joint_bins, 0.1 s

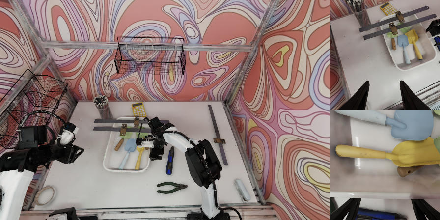R joints 32 116 85 -49 -15 -53, 333 -43 62, 1 32 -95, 100 -5 0, 92. L joints 9 60 68 -64 18 25, 258 287 256, 56 -24 -79, -38 -92 1, 59. Camera -77 -74 910, 64 -4 -76, -3 -100 3

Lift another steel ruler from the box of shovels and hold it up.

128 128 128 128 128 128 255 128 128 128 128 128 128 166
